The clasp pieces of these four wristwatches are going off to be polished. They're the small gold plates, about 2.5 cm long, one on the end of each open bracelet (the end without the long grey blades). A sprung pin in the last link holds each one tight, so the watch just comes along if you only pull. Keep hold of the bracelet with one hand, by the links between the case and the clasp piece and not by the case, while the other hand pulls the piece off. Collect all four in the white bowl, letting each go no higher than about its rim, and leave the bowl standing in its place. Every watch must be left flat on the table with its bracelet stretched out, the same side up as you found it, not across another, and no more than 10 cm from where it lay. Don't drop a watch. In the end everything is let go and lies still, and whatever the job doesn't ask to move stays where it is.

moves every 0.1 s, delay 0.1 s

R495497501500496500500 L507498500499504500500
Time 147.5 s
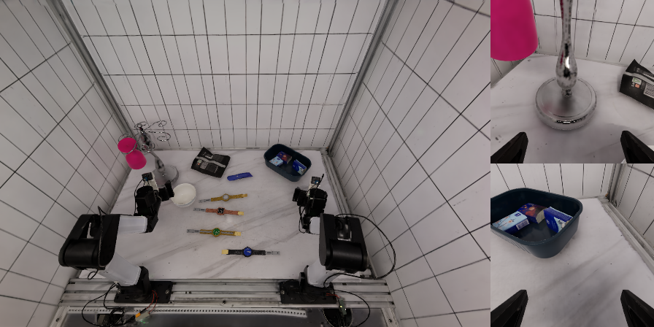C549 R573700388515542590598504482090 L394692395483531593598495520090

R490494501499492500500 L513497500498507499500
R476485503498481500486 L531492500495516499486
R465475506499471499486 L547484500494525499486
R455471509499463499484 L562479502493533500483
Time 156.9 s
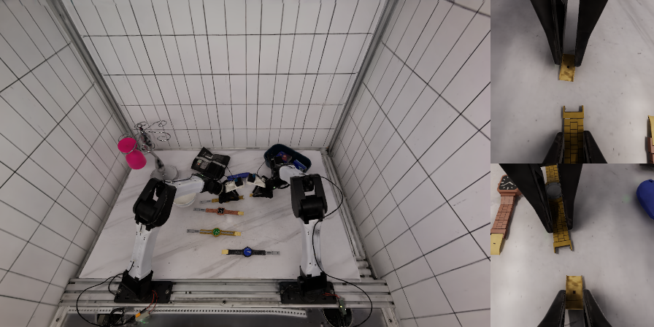C549 R507715394431572498503506600016 L488717391570571506510498401018

R503478509505502500490 L494503506501497502490
R503478508505502501490 L494503506501497502490
R501479507505501501490 L494503506501497502490
R499480505504501503490 L494503506501497502490
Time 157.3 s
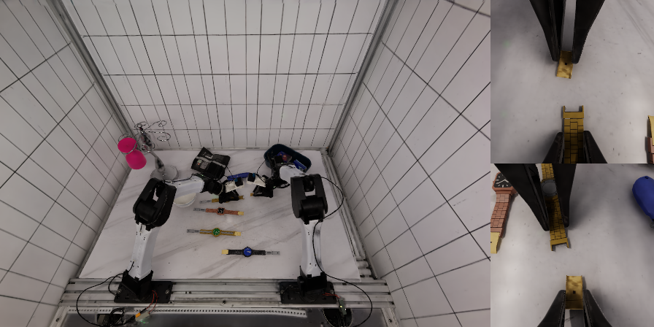C549 R508715395432574500505504600016 L488717391570571506510498401018

R498485504503500503490 L494503506501497502490
R498492502 L494503506501497502490
R498497501 L494503506501497502490
R498497501 L494503506501497502490
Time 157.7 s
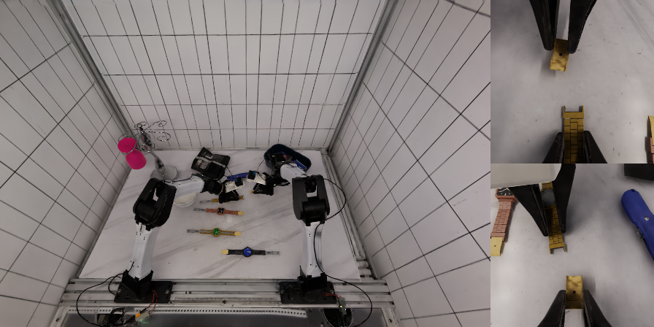C549 R508711396432573503506501600016 L488717391570571506510498401018

R498498501 L494503506501497502490
R498498500 L494503506501497502490
L494503506501497502490
R499502499 L494503506501497502490
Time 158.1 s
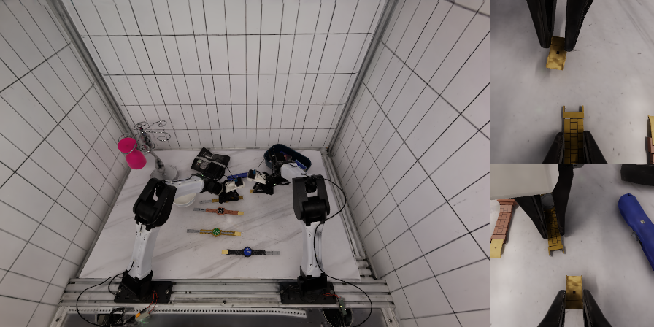C549 R508710397431572504506501600016 L488717391570571506510498401018

R500502499 L494503506501497502490
R500502499 L494503506501497502490
R500502499 L494503506501497502490
R500502499 L494503506501497502490
R500502499 L494503506501497502490
R500502499 L494503506501497502490
R500502499 L494503506501497502490
R500502499 L494503506501497502490
R500502499 L494503506501497502490
R500502499 L494503506501497502523
R500502499 L494503506501497502523
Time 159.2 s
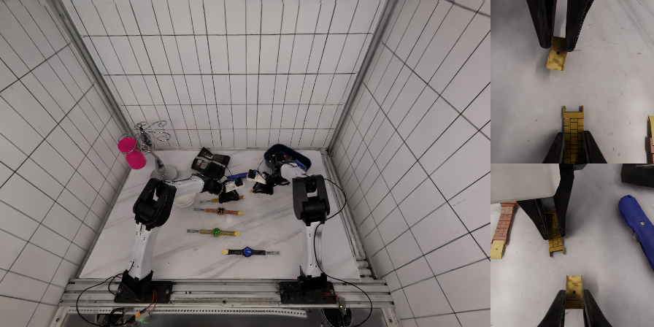C549 R508709397430572503506501600016 L488717391570571506510498401018

R500502500 L494503507501497502519
L494503511504496502500
L494504511504496502500
L494503511504496502500
L490496511503496502500
L487488510503496502500
R501492500 L478465509503496502500
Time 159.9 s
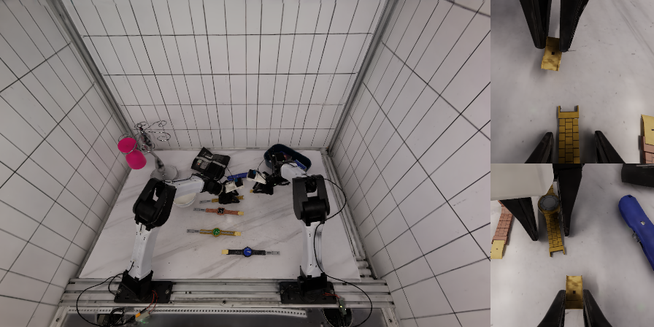C549 R508709397430572503506501600016 L488717390571571504509496400039

R502483500 L469443507503496502500
R501457500 L466423497505493498500
R500435499 L471405490510492493500
R476430495501503500490 L484410469516488486500
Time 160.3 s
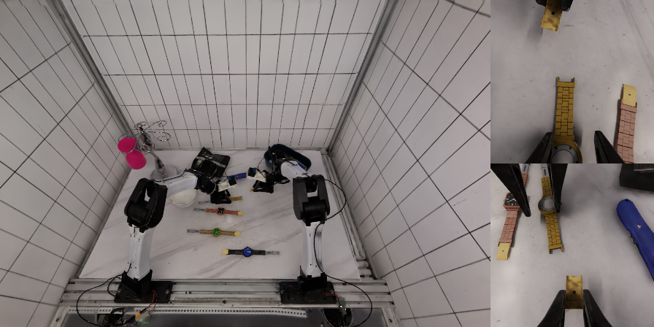C549 R508707397431572502506503600016 L478714386564577500514488402039

R453433488502505501490 L495426454518483481500
R429454481500507501490 L503450445518478478500
R416473482499509501490 L514458450521476476500
R416486490500513501490 L520455459526474473500
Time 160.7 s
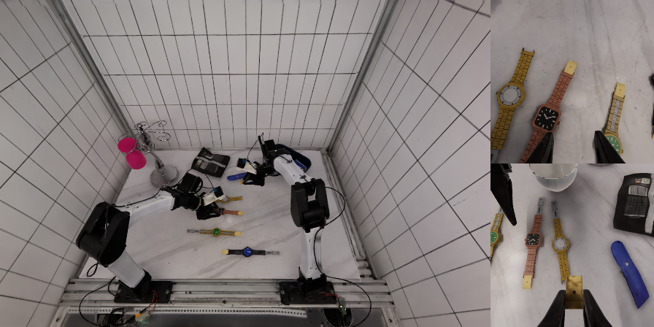C549 R492688393430571503506502600016 L467703359565575511530488405039

R420491497501516501490 L521449465528472471500
R421489502502517502490 L521444476528472470500
R419489505503517502490 L520441484526473470500
R416491509504517503490 L518441500522476471500
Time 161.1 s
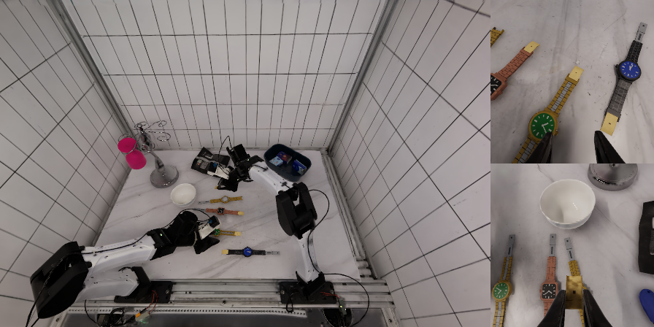C549 R464686386430572505512504599016 L468705335566568532545498410039

R415495508504517503490 L515443508518480473500
R421510508503517501490 L513445517515484475500
R425522509502516499490 L514447518513489477500
R446536513501514497490 L516449516511493478500
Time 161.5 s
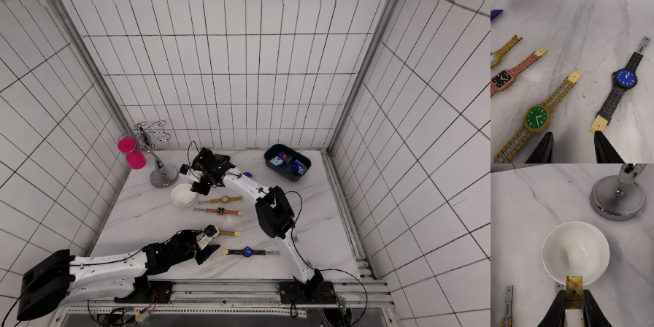C549 R436688384431571512520503598016 L467703332564561548557505418039

R466546515500512495490 L517450513510496479500
R487539514500510494490 L518452511510498479500
R496526515501508496490 L519452510510499480500
R498508512503506499490 L518455509509500481500
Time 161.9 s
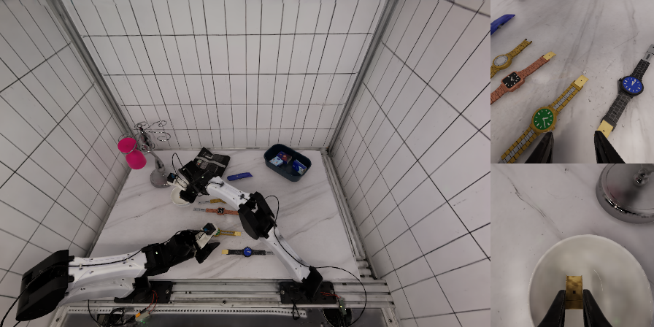C549 R424703384436576514526504596016 L467701333563557552561505421039

R497496511504505501490 L515463507508500484500
R497492510505504502490 L513470506506500487500
R497492510504504502490 L511477505505500490500
R497493510504503502490 L508482504504501493500
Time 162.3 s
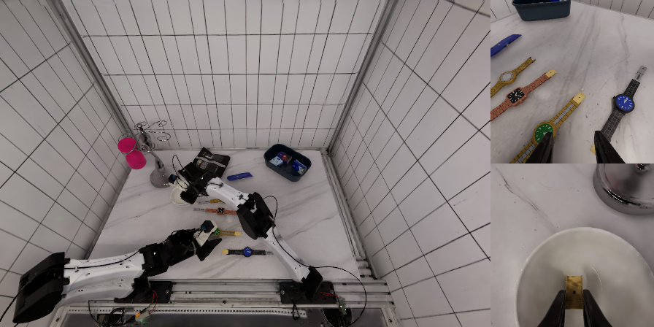C549 R425705385438577515528504596016 L469695334568549554561502421039

R497492509504503502490 L506486503503501495500
R496493508504503502490 L504491502502501497500
R496494506503502502490 L503494501
R497495505502501502490 L502496501
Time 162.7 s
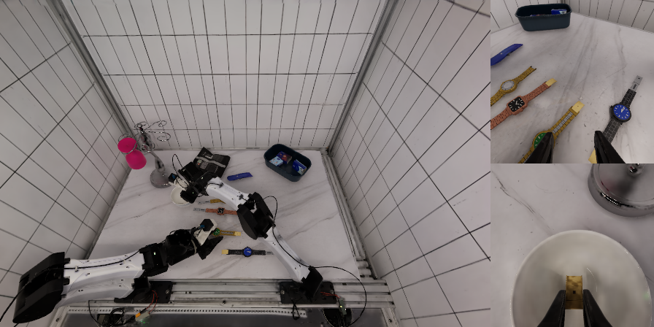C549 R425705386438577517530503595016 L471692335570544556562501421039

R498496503 L502498500
R498499501
hold
hold
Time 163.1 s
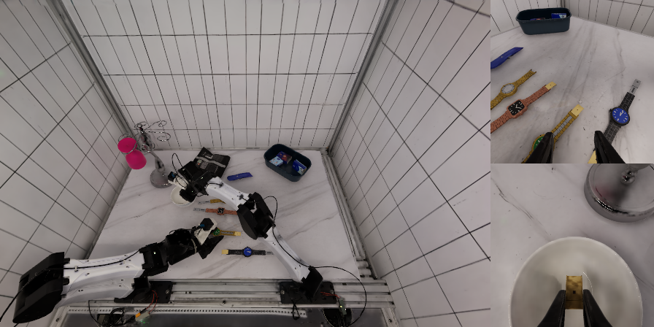C549 R424703388437575520531501595016 L472690335571543556561501421039

hold
hold
hold
hold
R500502499
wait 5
R501500499500500500525
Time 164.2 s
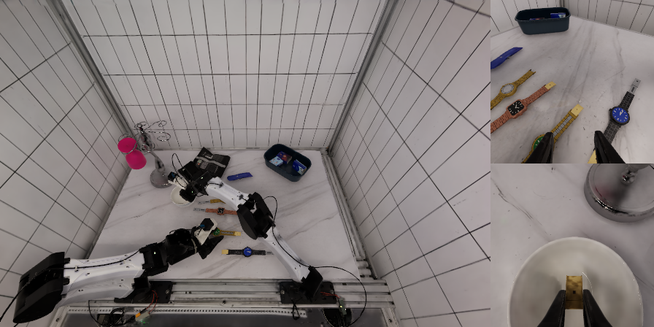C549 R424703388437575520531501595016 L472690335571543556561501421039

R501500499500500500525
R501500499500500500520
hold
hold
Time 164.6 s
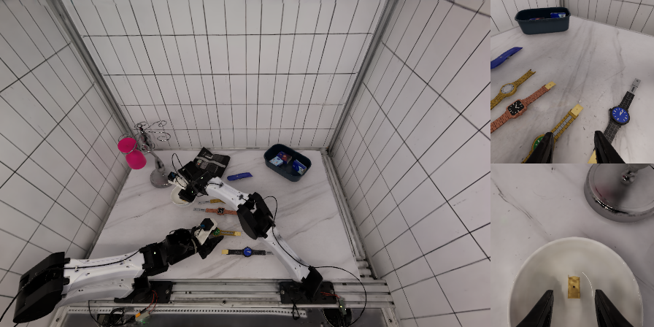C549 R424703388437575520531501595039 L472691335571543556561501421039

hold
R502491499
R502481498501500502500
R508458496502500505500
